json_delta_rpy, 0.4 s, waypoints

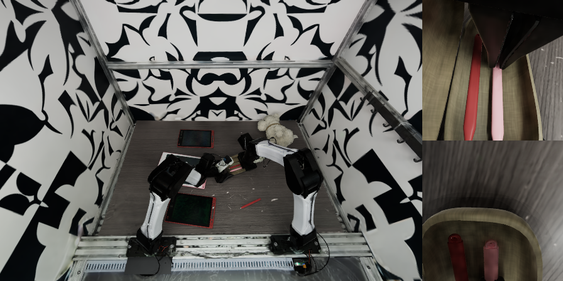R 380 -131 20, 14 8 -99, -94 -32 -15, 8. L 355 -50 13, 29 -83 -47, -94 -34 3, 54. Camera -121 71 887, 62 -2 -78, -2 -100 1

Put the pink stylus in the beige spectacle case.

{"right": {"position": {"x": 4.6, "y": 0.0, "z": 4.6}, "rotation": {"roll": -0.8, "pitch": -1.5, "yaw": 0.5}, "grip": 0.25}, "left": {"position": {"x": 0.0, "y": 0.2, "z": 0.1}, "grip": 0.16}}
